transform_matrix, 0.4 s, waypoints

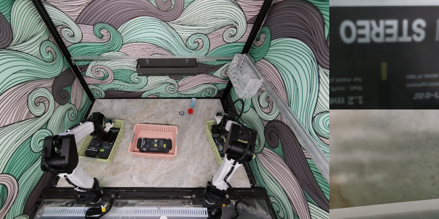R 409 -434 17, 45 2 -89, 4 -100 0, 63. L 316 307 43, 15 -11 -98, -12 -99 9, 79. Camera -133 -66 883, 65 1 -76, 0 -100 -1
right matrix: 0.894 0.044 0.446 0.409 0.038 -0.999 0.021 -0.434 0.447 -0.002 -0.895 0.017; gripper: 0.063
left matrix: 0.982 -0.119 0.148 0.316 -0.104 -0.988 -0.110 0.307 0.160 0.093 -0.983 0.043; gripper: 0.079

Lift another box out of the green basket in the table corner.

right matrix: 0.897 0.031 0.441 0.407 0.015 -0.999 0.039 -0.425 0.442 -0.029 -0.896 0.014; gripper: 0.052
left matrix: 0.982 -0.119 0.144 0.316 -0.105 -0.989 -0.105 0.307 0.155 0.088 -0.984 0.043; gripper: 0.078
